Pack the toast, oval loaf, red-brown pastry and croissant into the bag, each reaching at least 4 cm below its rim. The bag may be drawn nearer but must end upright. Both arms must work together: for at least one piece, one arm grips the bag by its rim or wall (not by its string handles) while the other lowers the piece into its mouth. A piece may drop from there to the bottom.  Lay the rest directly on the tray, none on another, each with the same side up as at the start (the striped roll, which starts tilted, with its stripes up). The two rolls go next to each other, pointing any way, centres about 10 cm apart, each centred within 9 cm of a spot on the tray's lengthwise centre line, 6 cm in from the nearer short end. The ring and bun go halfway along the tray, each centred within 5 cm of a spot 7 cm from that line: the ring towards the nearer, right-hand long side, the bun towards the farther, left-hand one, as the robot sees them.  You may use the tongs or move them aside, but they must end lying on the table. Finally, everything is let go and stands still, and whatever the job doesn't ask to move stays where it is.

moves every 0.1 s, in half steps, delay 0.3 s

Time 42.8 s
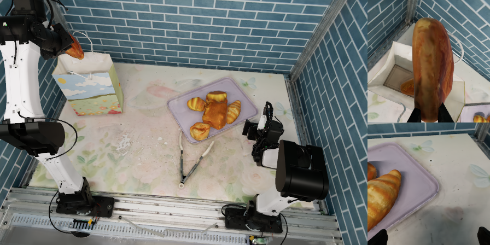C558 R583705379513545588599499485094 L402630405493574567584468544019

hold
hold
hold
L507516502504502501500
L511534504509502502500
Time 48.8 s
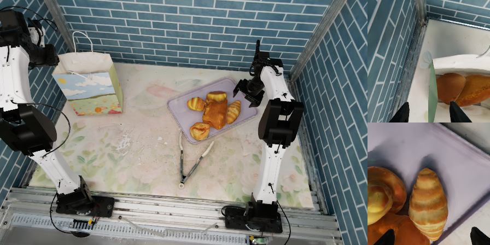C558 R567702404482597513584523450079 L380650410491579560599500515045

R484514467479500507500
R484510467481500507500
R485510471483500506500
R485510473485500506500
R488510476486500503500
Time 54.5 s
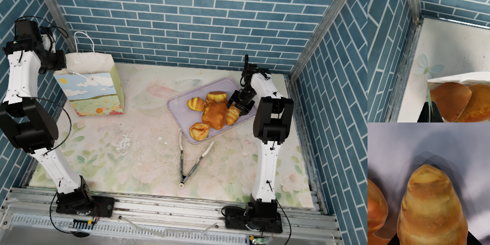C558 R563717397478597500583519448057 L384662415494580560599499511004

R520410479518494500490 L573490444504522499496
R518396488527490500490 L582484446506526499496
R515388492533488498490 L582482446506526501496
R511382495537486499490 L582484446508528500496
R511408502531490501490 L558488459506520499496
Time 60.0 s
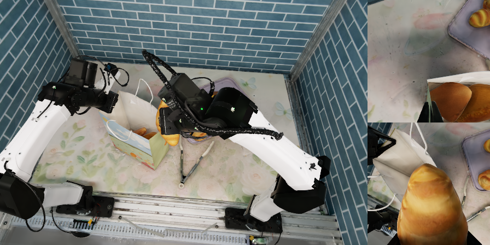C558 R487635333459578547590528533057 L443662374528579555589500454004

R408458571529486520490
R422456562527488520490
R430456570529486520490
R442452574529484520490
R442452576531484519490
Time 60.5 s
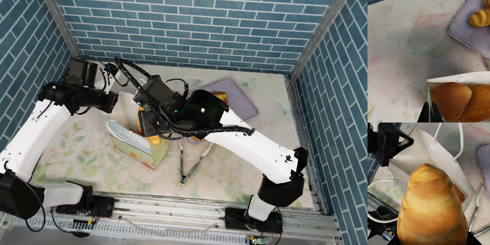C558 R474639338456576548588525541057 L443662374528579555589500454004

R441460572528484516490
R449458551523486517490
R454454548521488518490
R459446545521490520490
R462444546522490522490
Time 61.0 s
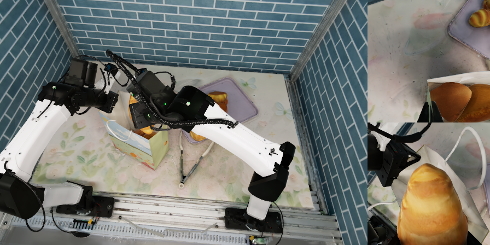C558 R468641347453572551585519550057 L443662374528579555589500454004

R463444544520492522490
R465446543520492522490
R465450541517492521490
R465452541517492521490
R467452541517494519490
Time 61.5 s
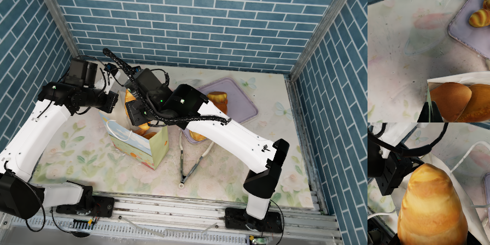C558 R465641350451570552582517555057 L443662374528579555589500454004

R470448536515496519490
R473446531515496521490
R476442528515498521490
R479442525513498521490
R481444525513500521490
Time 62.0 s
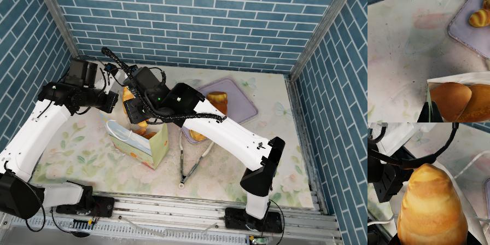C558 R463643352450570551580515557057 L443662374528579555589500454004

R481444525513500521490
R481446523513500520490
R484456518510498516490
R486472512507498511490
R491494506
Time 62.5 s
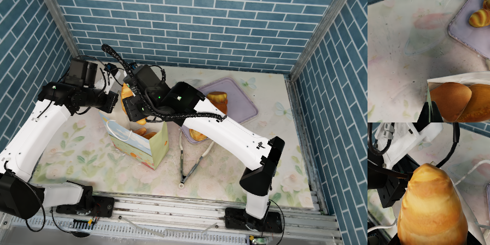C558 R462639354447566554580517558057 L443662374528579555589500454004

R496504501
R498506500
R500506500
R502506500
R502504500
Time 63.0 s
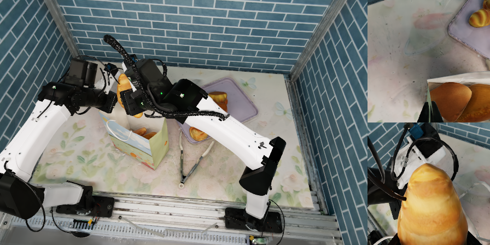C558 R460635356443561555578520559057 L443662374528579555589500454004

R501504498
R501504498
hold
R501504498
hold
R500528498495498497490
R496552499493494496490
R496568499493494496490
R498556500496496501490
R500530500502496508490
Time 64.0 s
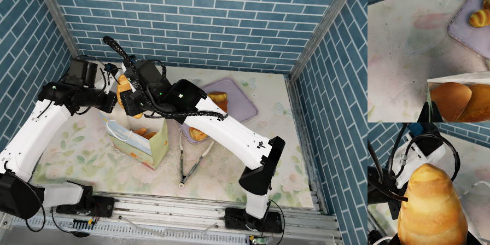C558 R460640356444564553578519559057 L443662374528579555589500454004

R500496500507498511490
R502476500510498514490
R502468501510498516490
R506476499507500513490
R504482499507500511490
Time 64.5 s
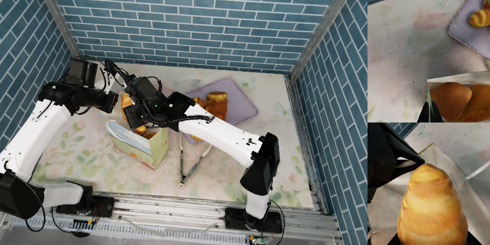C558 R459656356447569549578518560057 L443662374528579555589500454004

R504484499506500509490
R506486499504500509490
R506482499504500509490
R506476499506500509490
R506470499506500509490
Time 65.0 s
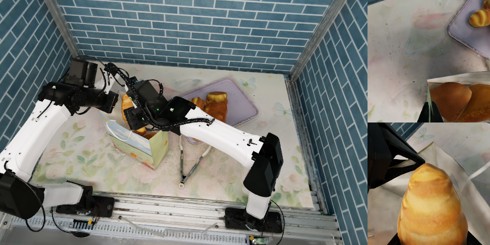C558 R459659356446568549578518560057 L443662374528579555589500454004

R508468498506500509490
R507466496504500509523
R509468496504500507523
R509468496504500507517
R509470496503500505500
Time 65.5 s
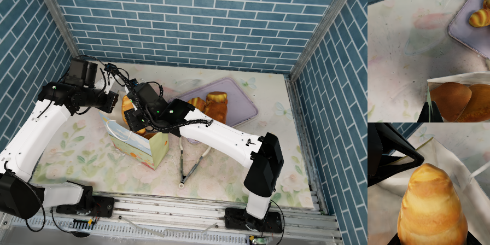C558 R459660356445567550577519560062 L443662374528579555589500454004

R507474496503500505500
R506486499
hold
R500508500
R500508500
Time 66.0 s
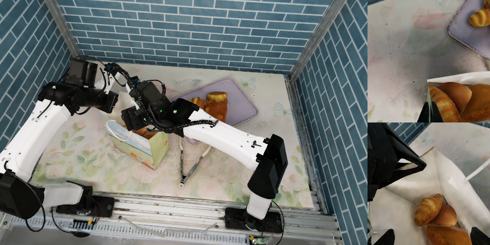C558 R460655356442564551577520561079 L443662374528579555589500454004

R498506500
R498506500
R498506500
R498506500
R498504500
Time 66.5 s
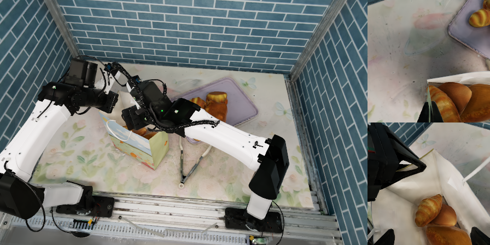C558 R460655356443564551577520561079 L443662374528579555589500454004

R498504500
R500504500
R500504500
R500504500
R500504500
R509482494
R518460490
R534432479
R547406472499502502500
R566416459493504506500
R584432449488508509500
R586454447486510510500
R588480446482512510508
R584502447478514509508
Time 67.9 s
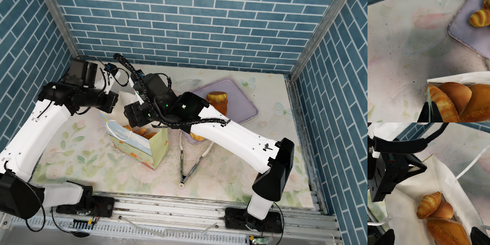C558 R467644352442564551577522560079 L443662374528579555589500454004

R586510447473514508505
R564504458479512507500
R567502463482512510505
R574510466480512511505
R589520466478514509500
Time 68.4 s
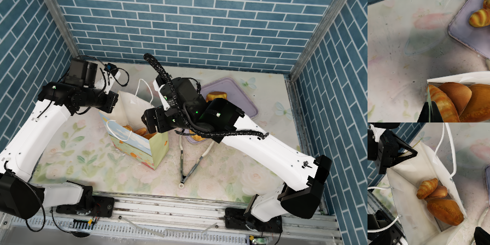C558 R483641342442565548579532552087 L443662374528579555589500454004

R568508474481510509500
R565512480483508508500
R568526490483506508500
R581540495481508507500
R562528491485504506500
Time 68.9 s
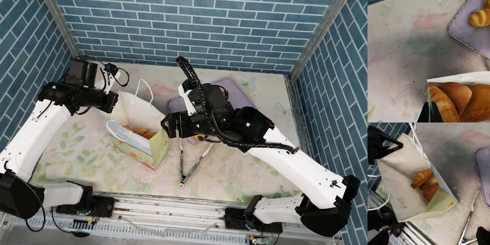C558 R496641339441565547580541544091 L443662374528579555589500454004

R554522495489498507500
R554530503491496506500
R567542513489498505500
R547530507493496504500
R539526507495490505500
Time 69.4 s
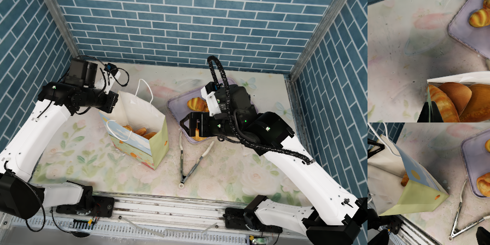C558 R512648341443567547582547533091 L443662374528579555589500454004

R540530513495488505500
R553538522495492505500
R537530516497492505500
R529534518497488505500
R531536526495488505500
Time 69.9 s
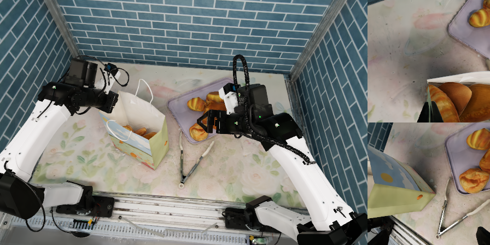C558 R525655348444568547582550526091 L443662374528579555589500454004

R544544537495492505500
R531536527497492505500
R526536525498490507500
R528536530498490509500
R536546541496492509500
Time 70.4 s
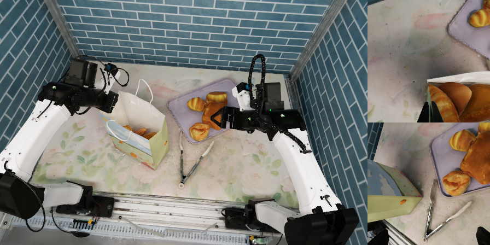C558 R536663355444570545583552523091 L443662374528579555589500454004

R528540530496494507500
R519540528496494507500
R518540533496494509500
R527552545494496510500
R521544536494496510500
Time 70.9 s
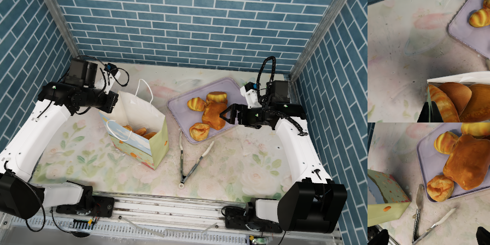C558 R544671362443570543581554522091 L443662374528579555589500454004

R511542538494498510500
R504536544496498511500
R507546554493500512500
R507534546495500512500
R503528547496502511500
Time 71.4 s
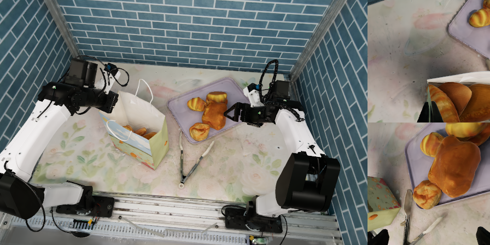C558 R549682371441570540580557518091 L443662374528579555589500454004

R499522546499502513500
R497524548497504513500
R496526542493504512500
R496512528495504512500
R495506524496502511500
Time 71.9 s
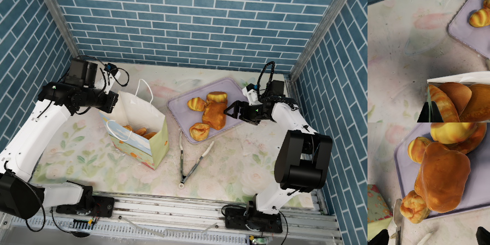C558 R551692380440570539579560514091 L443662374528579555589500454004

R494504518496502511500
R494508518494502510500
R494510516492502510500
R493506514494502510500
R493506514494502510500
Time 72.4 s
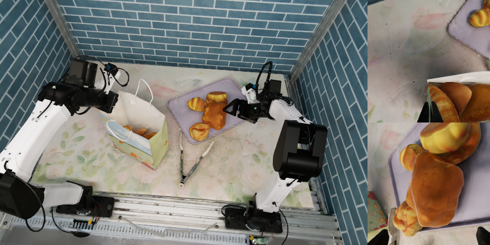C558 R552696385440570539578562511091 L443662374528579555589500454004

R493506512494500510500
R493506512494500510500
R491502506494500510500
R490496502496500509500
R492494500496500509500
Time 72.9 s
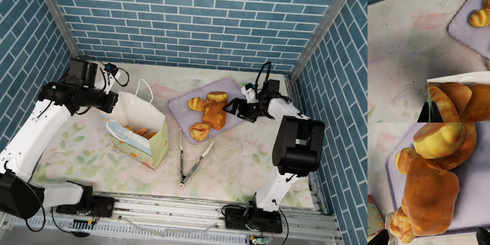C558 R552699388440570539578562509091 L443662374528579555589500454004

R492494500496500509500
R491494498494500508500
R491496498494500508500
R491496496494498508500
R492502494493498506500
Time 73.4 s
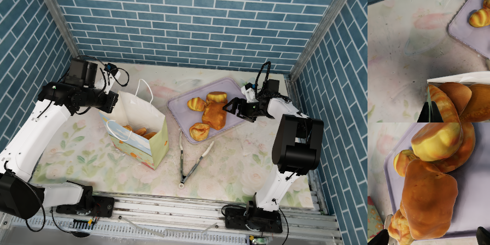C558 R552699388439569539577563509091 L443662374528579555589500454004

R494504491495500503500
R499502494
R499502496
R499502496
hold
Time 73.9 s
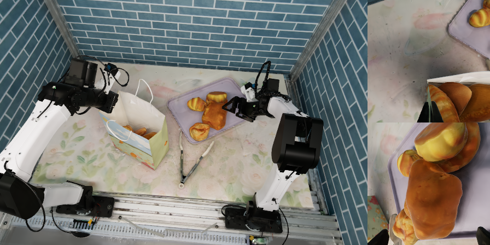C558 R552698388437568538575565508091 L443662374528579555589500454004

hold
R489514507487494499500
R479528515475490500500
R473538525469488499500
R465546519468486497500
R473534500476490495500
R479530497485494495500
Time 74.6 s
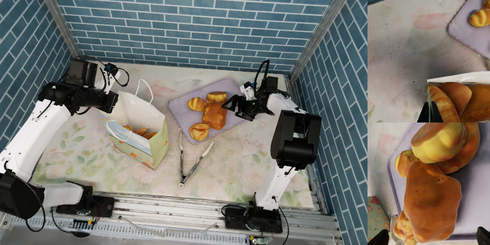C558 R550701392435570531574567504091 L443662374528579555589500454004

R485526495492496494500
R486528503497498495500
R489526507497498495500
R492524508499500494500
R492524510501500494500
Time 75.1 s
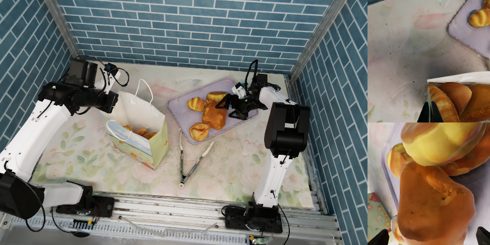C558 R545706392433572520573568500091 L443662374528579555589500454004

R490522511501500494500
R490526511501500494500
R490530509501500494500
R494528508501500494500
R497524505501500494500
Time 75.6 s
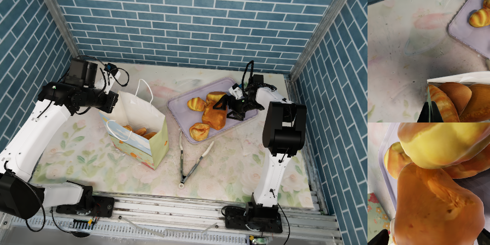C558 R542708393433572520573568500091 L443662374528579555589500454004

R500522500499500494500
R500522498498500492500
R500522498496500493500
R501522498496500493491
R501518498497500495491
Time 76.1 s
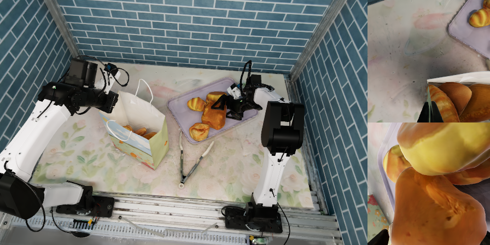C558 R542709394433571521573568501091 L443662374528579555589500454004

R504512499499500496482
R503510497499500496482
R504508499500500498482
R504508499500500498482
R504508499500500498491
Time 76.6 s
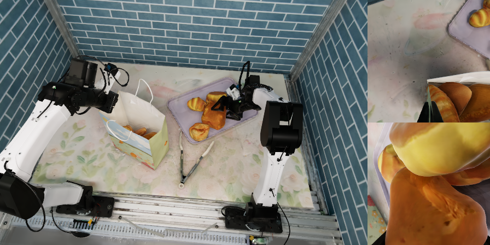C558 R541710394434573520574567500081 L443662374528579555589500454004

R504508499500500498491
R503508497500500498491
R501508498
R501506498
R503506497
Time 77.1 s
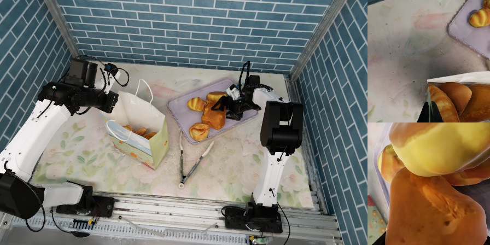C558 R541710394434573520574567500081 L443662374528579555589500454004

R503506497
R503506497
R501506498
R501506498
R503506497
R501506498
R503506497
R503506497
R501506498
R511482495
R521456493500502498490
R522426480501502498490
R521394468505500497490
R507364445518500496490
R486338425529498499490
R480364441527496502490
R473368441532496503490
R467376432533496502490
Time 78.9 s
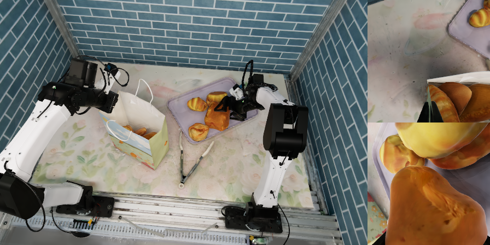C558 R544701386439576521578563500081 L443662374528579555589500454004

R456366410537496501490
R464374443534498504490
R464364451540498505490
R459370448538500505490
R449360432542500502490
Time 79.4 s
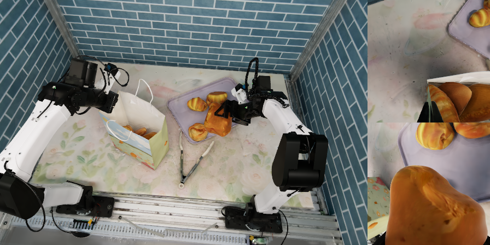C558 R539682371441574532580558513081 L443662374528579555589500454004

R457374451538500505490
R458368454540502505490
R458372454540502503490
R447352449548502501490
R460368460542502504490
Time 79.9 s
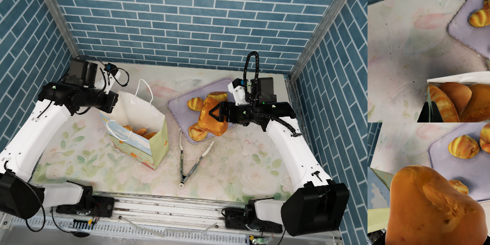C558 R532664361443568546582551526081 L443662374528579555589500454004

R463350466547504507490
R455346468549506507490
R436328458557504505490
R455350468549504509490
R456354478552510512490
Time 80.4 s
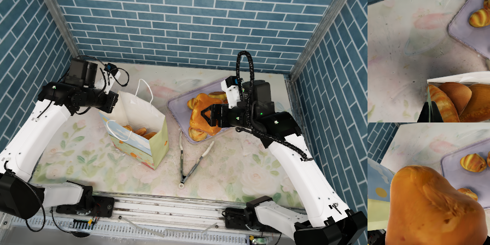C558 R521649353445561557584539538081 L443662374528579555589500454004

R443360485556514511490
R417368487557510513490
R416378502554510520490
R430392519549514523490
R458398520541514525490
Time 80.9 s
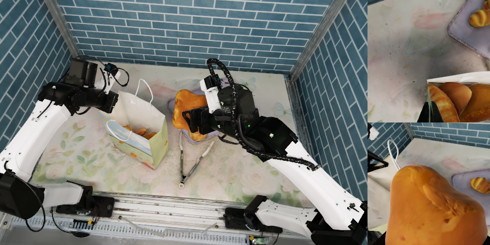C558 R503635343444550566582521553081 L443662374528579555589500454004

R450410516535508525490
R445424517533506525490
R428436519532504523490
R442438514528502524490
R444440513526502525490
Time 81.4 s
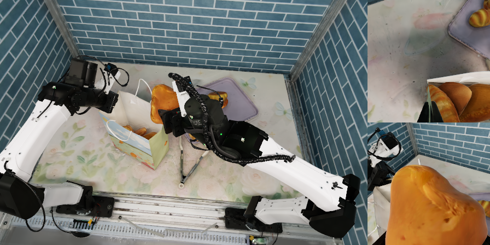C558 R490633347448539576585510552081 L443662374528579555589500454004

R449434512525502527490
R447432511525500527490
R450438508523500525490
R468434504518500524490
R476430502517500527490
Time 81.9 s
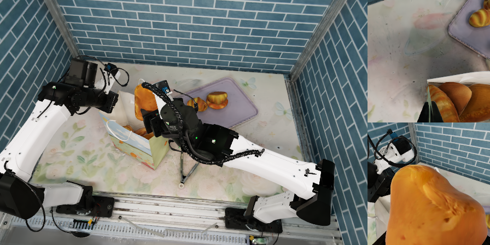C558 R477637350449532580585504553081 L443662374528579555589500454004

R480428501516498525490
R480430501514498525490
R480434501514498523490
R481434498514498523490
R481430498512498524490
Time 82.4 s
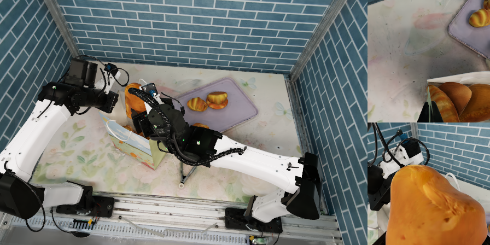C558 R471638351449528581585501553081 L443662374528579555589500454004

R481430498512498526490
R483428498512498526490
R489422496512498526490
R495420495510496526490
R499420496510496526490
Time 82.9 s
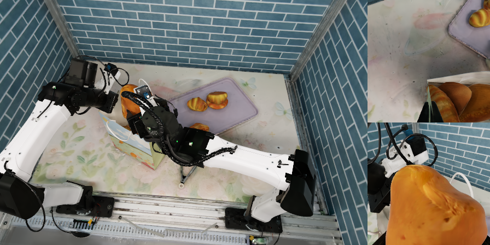C558 R467640352449527582585499553081 L443662374528579555589500454004

R499420496508496527490
R499422496508498527490
R499426496508498523490
R501434494507498521490
R502450493506498515490
